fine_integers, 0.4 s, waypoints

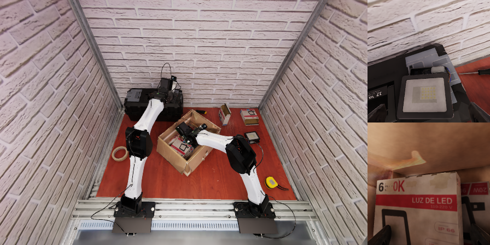R 420 2 73, 64 -13 -76, -62 -66 -42, 87. L 616 142 258, 81 -12 -57, -27 -95 -17, 92. Camera -128 71 893, 63 -1 -78, 0 -100 2
41973,184,7251,-25258,11977,-10046,8674,61610,14214,25847,-27118,4997,-14468,9208

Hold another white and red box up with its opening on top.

40407,-1156,8318,-25209,12013,-9880,8658,61609,14214,25848,-27118,4996,-14468,9300
